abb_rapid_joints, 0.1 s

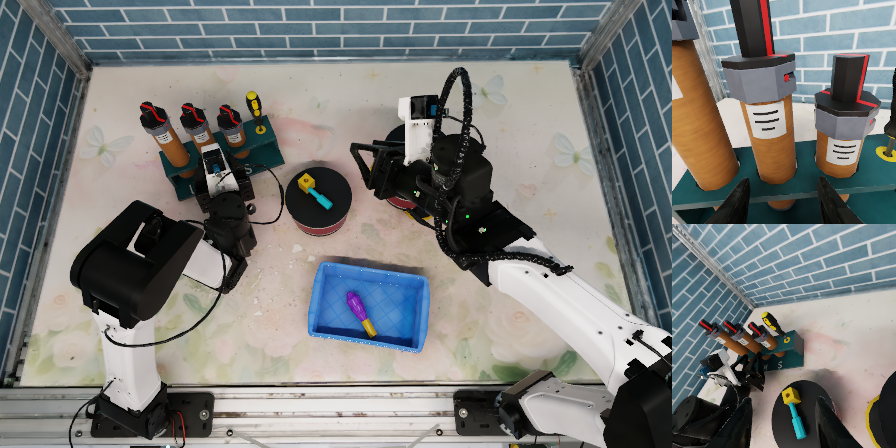R joints 29 82 53 10 -12 29, 379 -57 235, 71 63 -31, 43 -74 -53, 44. L joints -25 123 39 79 -45 0, 450 224 82, 94 34 -7, 34 -94 -7, 50. Camera 10 -12 845, 37 1 -93, 0 -100 -1
T_ROB_R: MoveAbsJ [28.8,81.8,53.0,10.3,-12.3,29.2], vmax, fine, tool0;
T_ROB_R: g_MoveTo 44.2;
T_ROB_L: MoveAbsJ [-25.0,123.3,39.3,78.8,-45.2,0.5], vmax, fine, tool0;
T_ROB_L: g_MoveTo 50.2;

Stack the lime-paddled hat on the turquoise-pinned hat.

T_ROB_R: MoveAbsJ [29.4,82.7,61.1,-8.1,-2.8,19.9], vmax, fine, tool0;
T_ROB_R: g_MoveTo 44.9;
T_ROB_L: MoveAbsJ [-27.8,109.3,33.3,69.3,-45.9,-0.4], vmax, fine, tool0;
T_ROB_L: g_MoveTo 51.1;
